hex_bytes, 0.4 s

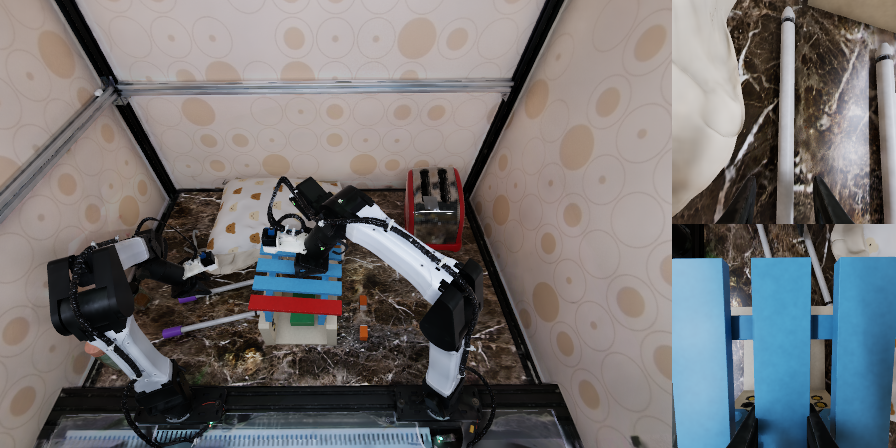R -82 623 392, -46 89 0, 2 1 100, 32. L -378 817 452, 53 83 15, 30 -2 -95, 40. Camera 866, 0 76 64, 100 0 0

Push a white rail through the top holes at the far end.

74F7FA84D8007FE801C6076980A8D17F5800803953
